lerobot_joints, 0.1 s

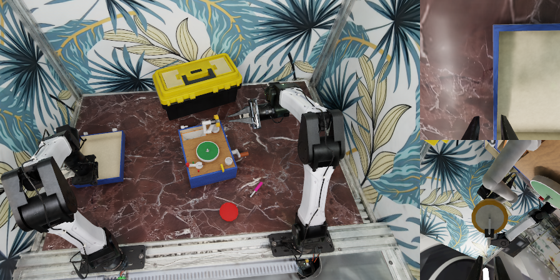R joints 3 120 95 -70 -84 45, 382 -113 213, -7 99 -9, -77 -11 -63, 15. L joints 20 96 62 -56 1 -75, 266 397 57, -1 -1 -100, 100 8 -1, 25. Camera -139 -7 882, 55 -3 -84, -8 -100 -1
{"right_j1.pos": 3.3, "right_j2.pos": 119.6, "right_j3.pos": 94.9, "right_j4.pos": -69.6, "right_j5.pos": -84.3, "right_j6.pos": 45.2, "right_grip.pos": 16, "left_j1.pos": 19.7, "left_j2.pos": 95.7, "left_j3.pos": 61.7, "left_j4.pos": -55.9, "left_j5.pos": 0.7, "left_j6.pos": -75.5, "left_grip.pos": 26}

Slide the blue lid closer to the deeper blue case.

{"right_j1.pos": 3.3, "right_j2.pos": 119.6, "right_j3.pos": 94.9, "right_j4.pos": -69.6, "right_j5.pos": -84.3, "right_j6.pos": 45.2, "right_grip.pos": 15, "left_j1.pos": 19.9, "left_j2.pos": 98.2, "left_j3.pos": 60.7, "left_j4.pos": -52.5, "left_j5.pos": 0.8, "left_j6.pos": -75.0, "left_grip.pos": 25}
